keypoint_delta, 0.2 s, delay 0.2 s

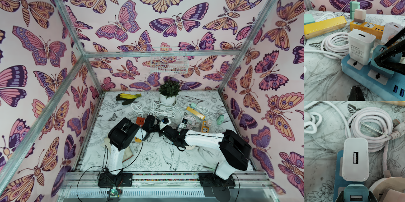R 193 829 401, 30 69 65, 91 0 -41, 27. L 123 838 438, 94 29 17, 18 0 -98, 0. Camera 898, -1 77 64, 100 1 0

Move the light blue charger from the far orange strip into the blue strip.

R499489501487494511514496498
